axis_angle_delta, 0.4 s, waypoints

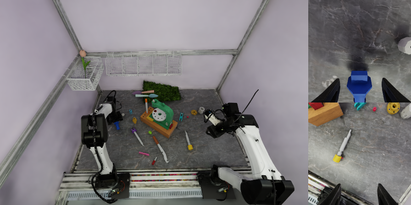R 222 -284 200, 30 18 -94, 50 -87 -1, 53. L 392 346 36, 14 6 -99, 38 -93 0, 62. Camera -113 59 888, 63 -1 -78, -2 -100 0

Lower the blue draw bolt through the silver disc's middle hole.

right position: 0.0 0.0 0.0; rotation: -0.85 -0.40 -0.36 0.1; gripper: 5.2
left position: -0.5 -0.1 -1.2; rotation: 0.03 0.65 0.76 1.3; gripper: 6.3
